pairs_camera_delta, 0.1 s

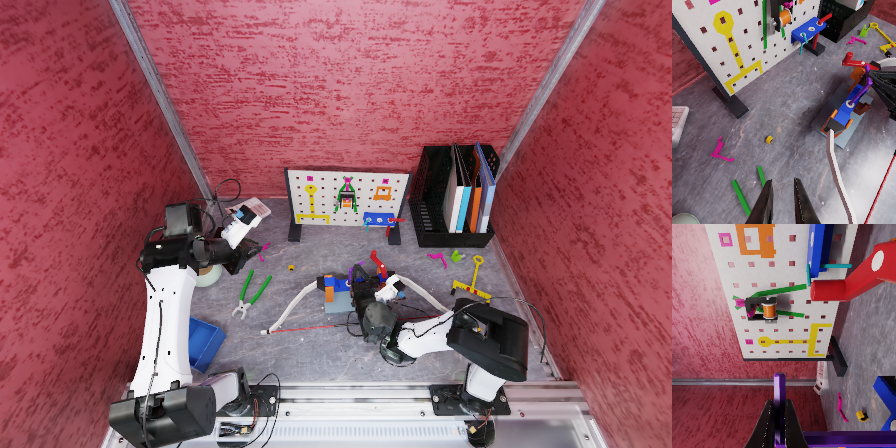R 61 131 804, -18 -77 61, -2 62 78, 7. L -203 59 703, 54 -1 84, 70 56 -44, 17. Camera 879, 2 -63 -77

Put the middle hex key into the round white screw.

R: position x=+0 y=+3 z=+4 rotation rx=-0.4 ry=+1.1 rz=-0.9 grip=-7 | L: position x=+0 y=+0 z=+0 rotation rx=+0.1 ry=+0.1 rz=+0.0 grip=-1
